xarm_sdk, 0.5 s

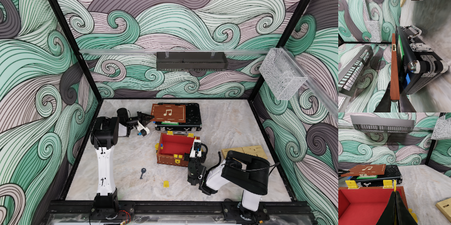R 282 -88 141, 99 -14 -1, -14 -99 0, 3. L 493 150 87, 28 -96 -3, -2 3 -100, 12. Camera -139 40 871, 65 1 -76, 0 -100 0
right.set_servo_cartesian([281.8, -88.2, 141.1, -155.2, -89.4, -32.5])
right.set_gripper_position(27)
left.set_servo_cartesian([492.9, 149.7, 87.0, -91.9, -0.8, -163.5])
left.set_gripper_position(111)

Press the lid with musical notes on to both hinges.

right.set_servo_cartesian([281.9, -88.4, 141.2, -152.4, -89.4, -35.4])
right.set_gripper_position(0)
left.set_servo_cartesian([490.7, 150.2, 135.7, -88.9, -3.9, -163.3])
left.set_gripper_position(0)
